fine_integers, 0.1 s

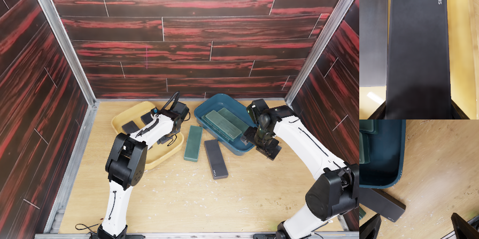R 307 -242 171, 13 -12 -99, -69 -72 0, 92. L 449 147 85, 42 30 -86, 59 -81 1, 68. Camera -123 70 896, 63 0 -78, -1 -100 0
30729,-24250,17058,28512,-11404,2460,9158,44857,14685,8545,-27419,-9007,-7594,6836

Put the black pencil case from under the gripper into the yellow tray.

30734,-24248,17040,28510,-11403,2452,9182,45077,15240,6114,-26961,-9227,-7837,5606
